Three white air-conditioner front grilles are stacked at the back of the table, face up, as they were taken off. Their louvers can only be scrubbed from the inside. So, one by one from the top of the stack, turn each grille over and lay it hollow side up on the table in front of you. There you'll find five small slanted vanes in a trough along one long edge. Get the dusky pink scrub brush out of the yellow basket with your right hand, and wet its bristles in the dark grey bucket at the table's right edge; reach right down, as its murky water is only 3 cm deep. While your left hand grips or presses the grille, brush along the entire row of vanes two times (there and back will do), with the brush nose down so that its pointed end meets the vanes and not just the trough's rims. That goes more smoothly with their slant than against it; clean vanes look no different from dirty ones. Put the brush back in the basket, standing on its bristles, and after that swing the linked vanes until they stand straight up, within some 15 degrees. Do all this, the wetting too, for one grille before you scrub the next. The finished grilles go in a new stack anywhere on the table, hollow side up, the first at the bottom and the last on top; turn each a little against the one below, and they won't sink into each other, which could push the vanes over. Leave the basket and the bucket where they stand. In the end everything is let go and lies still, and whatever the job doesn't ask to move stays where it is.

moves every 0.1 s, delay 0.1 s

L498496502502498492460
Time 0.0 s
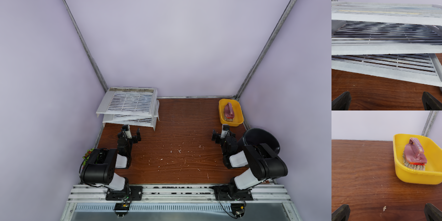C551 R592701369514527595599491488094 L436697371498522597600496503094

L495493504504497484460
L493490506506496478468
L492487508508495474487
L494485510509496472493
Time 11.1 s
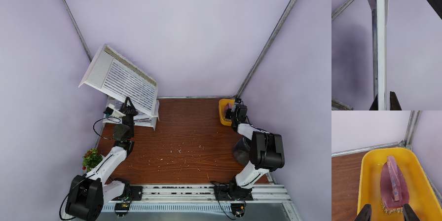C551 R616689403526548584596497472041 L447623373492459591574436478011

R522510522494502504500 L524524485489495530490
R519507520495502504500 L529526480489495533490
R512506510496501503500 L533523477490496535490
R502505502497500502500 L534523477491495537490
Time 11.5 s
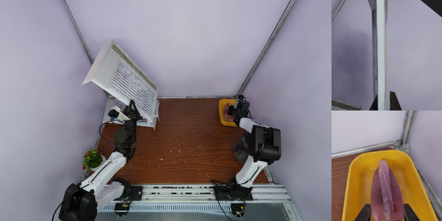C551 R623691409527553581595498469041 L455621366498458591586453480011

R499503502 L533525478491494538490
R500500503 L533530479490494539490
R500499504 L534535480490493540490
R500499504 L536541480489493542490
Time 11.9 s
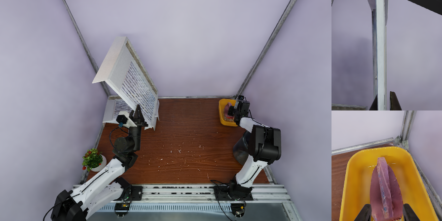C551 R623692409526555580595498470041 L465617353507457590596478482011

R500500503 L538545481490493543490
L539549481490493544490
L538551481491493545490
L529545488493494538490
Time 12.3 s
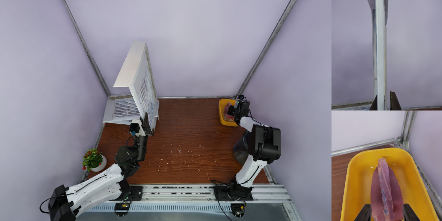C551 R623692409526555579595499470041 L476622344515463592599503485011

L528543487495495537490
L531543484496496537490
L529542486496497534490
L536545484497499538490
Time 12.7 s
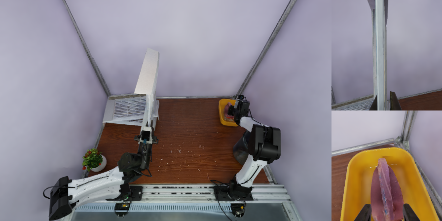C551 R623692409526555580595499470041 L480626338516468593598518489011

L538547482498499541490
L534544485498499538490
L538547482499500540490
L538549480500500543490
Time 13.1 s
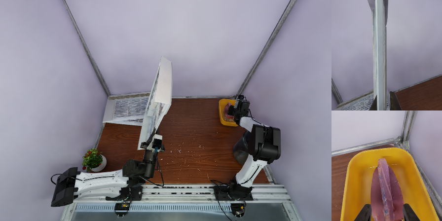C551 R623692409526555580595499470041 L487631332519473594594534490011

L534546483500501540490
L535551482501502543490
L534554482502503544490
L532552485503503542490
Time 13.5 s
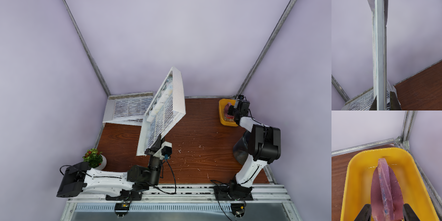C551 R623692409526555580595499470041 L493638326520482596587549491011

L533558485503505545490
L531561485504506545490
L530560486504506544490
L529566486504507546490
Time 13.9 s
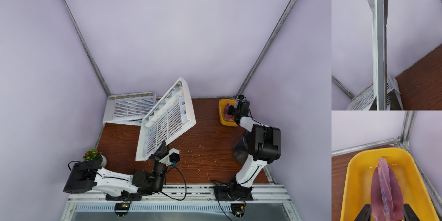C551 R623692409526555580595499470041 L498648322523489597577563489011

L527568487504507546490
L524569488504508545490
L523573488504508547490
L522576488503508548490
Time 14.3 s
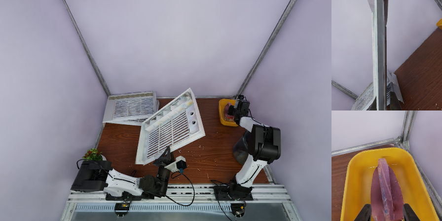C551 R623692409526555580595499470041 L502659319526494596564576488011

L519576488503508546490
L516578488502507547490
L513581488502506547490
L508572491502505543490
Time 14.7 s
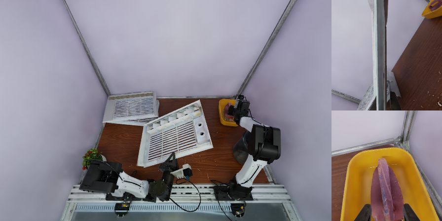C551 R623692409526555580595499470041 L508672315531500595547587485011

L505571492502504542490
L502570493501503541490
L498559494502502536490
L492563497502501535490
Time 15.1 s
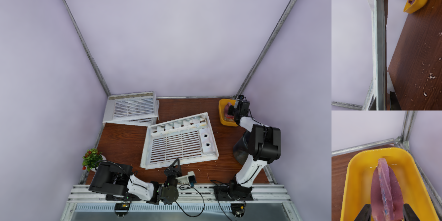C551 R623692409526555580595499470041 L515685312536508593530593481011

L485564500503499533490
L482564502504497532490
L479553503505497529490
L476544504505497526490
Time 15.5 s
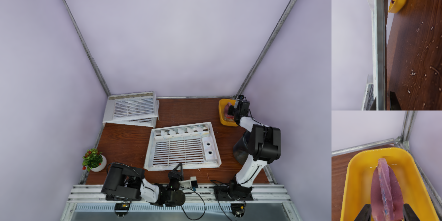C551 R623692409526555580595499470041 L517698311538514591519596477011

L475537505506496523490
L474535505506495522490
L473534506507495522490
L472531506507494521490
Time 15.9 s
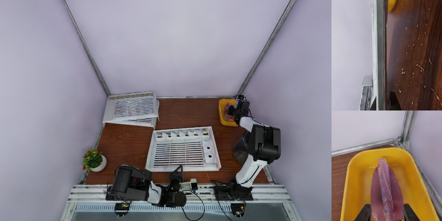C551 R623692409526555580595499470041 L518702310539516591515596477011

L471530507506494519490
L471528507506494517490
L471528508505494516490
L471528508505494515490
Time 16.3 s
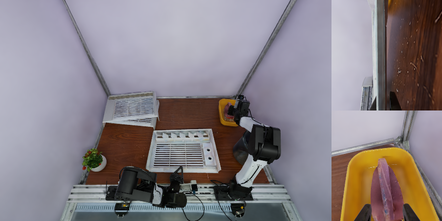C551 R623692409526555580595499470041 L518706310539516591510597478011

L471525508504494514490
L471522508504494513490
L471520508504493512490
L471520508504494512490
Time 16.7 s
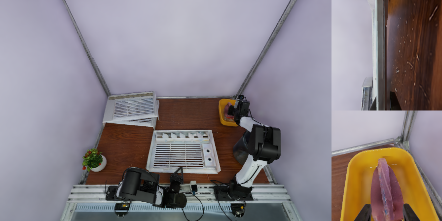C551 R623692409526555580595499470041 L518707310539516591508597479011

L471520508504494512490
L471520508503494512490
L471519507503494512490
L474516507503494511490
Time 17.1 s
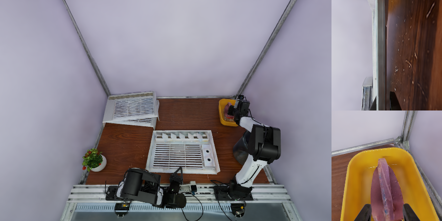C551 R623692409526555580595499470041 L516709310538517591505598480011

L480512506503495509490
L487508504502497507490
L493504503501498506490
L496503502501499505490
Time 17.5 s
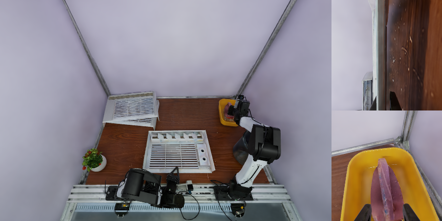C551 R623692409526555580595499470041 L512712311534517593502598482011

L498501501501500504490
hold
L501498500
L501498500
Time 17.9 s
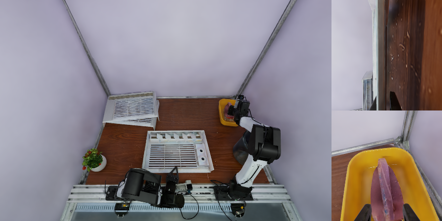C551 R623692409526555580595499470041 L511713311532517593501598482011

L501498500
L501498500
L501498499
L501499499
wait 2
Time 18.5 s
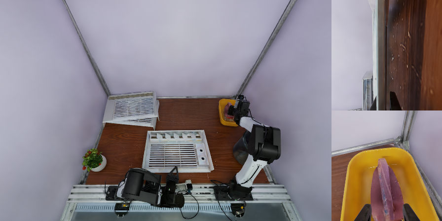C551 R623692409526555580595499470041 L511713312533517593501598482011

hold
hold
hold
L499502499498500502530
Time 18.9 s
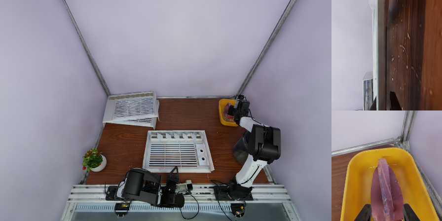C551 R623692409526555580595499470041 L511713311533517593500598482011

L499505498495500502530
L499510497490501503522
L500518495486503504500
L500529493480505506500
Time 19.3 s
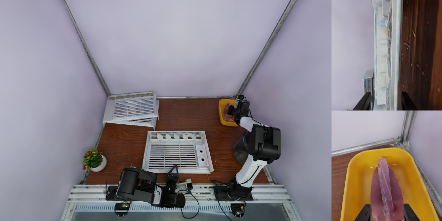C551 R623692409526555580595499470041 L510711312531519593501598479040

L500537490474507508500
L498538483472507508500
L496535476472507508500
L492529468476506507500
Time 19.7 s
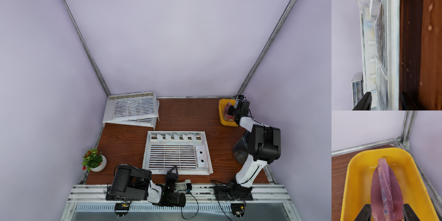C551 R623692409526555580595499470041 L510715310533534588497594465040

L488524461479505507500
L486513461483505507500
L483503465486503507500
L482488474491502506500
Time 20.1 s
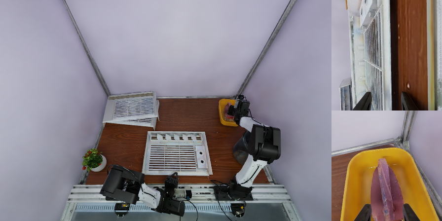C551 R623692409526555580595499470041 L510714299541545580497588452040

L482477480496502505500
L482487489498501507500
L483500496499500510500
L484513500499499512500
